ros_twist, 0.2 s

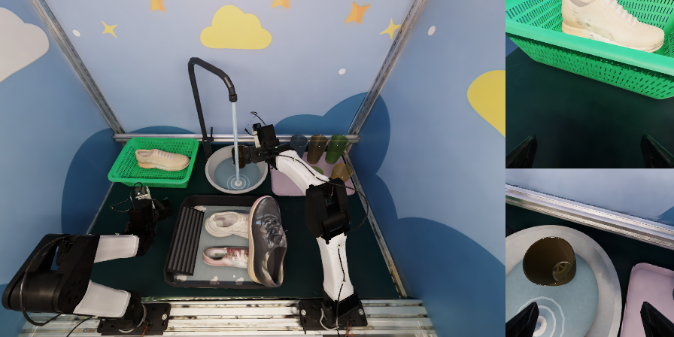R 565 -84 148, 70 23 -68, 31 -95 0, 95. L 365 335 57, 84 26 -47, 30 -95 2, 96. Camera -59 -40 794, 63 -3 -77, -2 -100 2

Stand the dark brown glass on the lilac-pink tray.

right_twist: {linear: {x: 0.025, y: 0.070, z: -0.014}, angular: {x: 0.00, y: 0.02, z: 0.13}}
right_gripper: {position: 0.096}
left_twist: {linear: {x: 0.000, y: 0.000, z: 0.000}, angular: {x: 0.00, y: 0.00, z: 0.00}}
left_gripper: {position: 0.096}
